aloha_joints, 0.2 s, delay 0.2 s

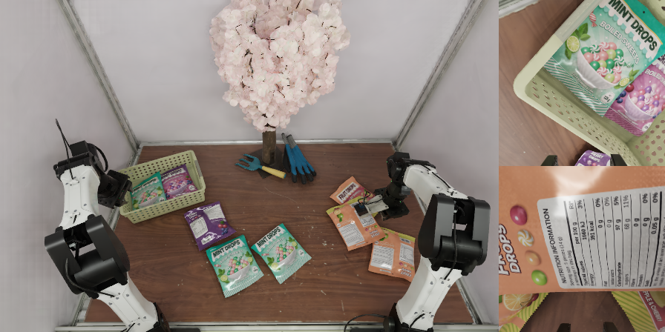R joints -10 112 84 -61 3 -111, 363 -380 53, 1 -6 -100, 98 19 0, 23. L joints 27 104 95 -65 13 -44, 375 456 163, 34 -8 -94, 88 -33 34, 34. Camera -112 52 882, 64 2 -76, 0 -100 -2
[0.466, 1.808, 1.656, -1.134, 0.228, -0.771, 0.37, -0.182, 1.947, 1.459, -1.057, 0.058, -1.945, 0.25]

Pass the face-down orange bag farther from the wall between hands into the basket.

[0.466, 1.808, 1.656, -1.134, 0.228, -0.771, 0.37, -0.105, 1.928, 1.350, -0.984, 0.008, -1.835, 0.25]
